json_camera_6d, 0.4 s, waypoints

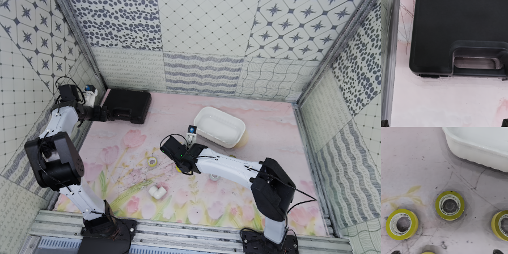R -2 99 864, 7 -12 99, 99 15 -5, 67. L -425 -65 937, 5 -6 100, 99 9 -4, 93. Camera 886, 1 -57 -82
{"right": {"position": [-0.002, 0.099, 0.864], "rotation": [0.146, -0.981, -0.128, 0.987, 0.153, -0.048], "gripper": 0.067}, "left": {"position": [-0.425, -0.065, 0.937], "rotation": [0.090, -0.994, -0.067, 0.995, 0.093, -0.043], "gripper": 0.093}}

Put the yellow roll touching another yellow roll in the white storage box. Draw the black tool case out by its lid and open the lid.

{"right": {"position": [-0.042, 0.111, 0.855], "rotation": [0.149, -0.983, -0.111, 0.982, 0.160, -0.102], "gripper": 0.067}, "left": {"position": [-0.445, -0.076, 0.947], "rotation": [0.114, -0.993, 0.011, 0.991, 0.113, -0.069], "gripper": 0.093}}
